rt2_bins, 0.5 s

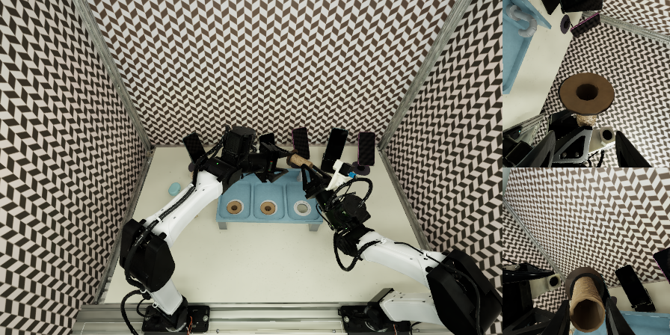R 358 -102 304, 88 41 23, 46 -69 -55, 29. L 366 -35 323, 32 -88 -35, 41 -20 89, 55. Camera -117 67 892, 63 1 -78, 0 -100 -1

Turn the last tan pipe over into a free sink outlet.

0 128 128 128 128 128 128 229 135 113 122 128 127 125 108
